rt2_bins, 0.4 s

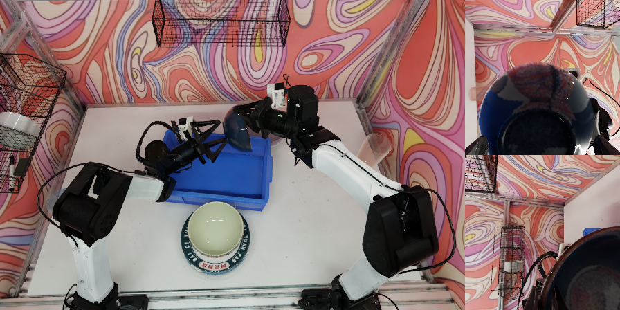R 437 -51 292, 54 82 -20, 2 -26 -97, 9. L 420 2 220, 46 -87 20, -4 20 98, 87. Camera -80 -19 848, 56 -2 -83, -3 -100 0

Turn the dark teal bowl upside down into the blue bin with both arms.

0 129 128 127 128 128 128 255 130 121 129 128 128 128 8
